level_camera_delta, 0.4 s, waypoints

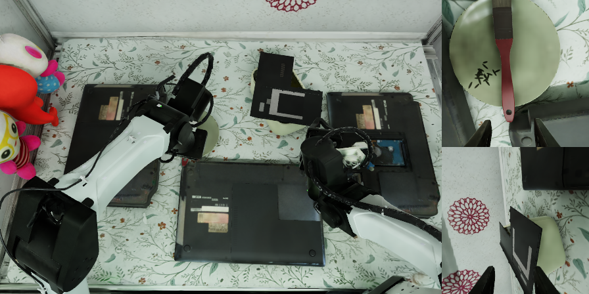R 222 691 337, 15 42 89, -7 91 -42, 38. L -81 738 314, 4 97 23, 98 1 -22, 41. Camera 821, 0 92 39, 100 0 0

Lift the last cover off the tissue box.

R499500501499502500501 L496489516508496500501
